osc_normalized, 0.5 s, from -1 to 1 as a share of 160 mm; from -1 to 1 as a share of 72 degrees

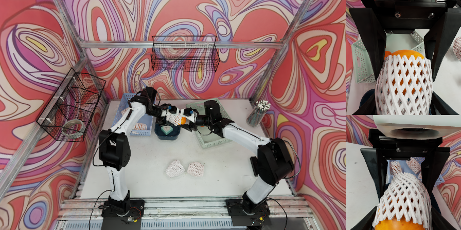R 380 18 223, 31 89 -33, 93 -20 32, 65. L 392 54 216, 3 -81 -59, -94 18 -30, 68. Camera -130 63 885, 63 0 -77, -1 -100 0

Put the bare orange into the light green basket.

[-0.032, -0.095, 0.036, 0.000, 0.000, 0.000, -0.32, 0.020, 0.046, -0.016, 0.000, 0.000, 0.000, -0.27]
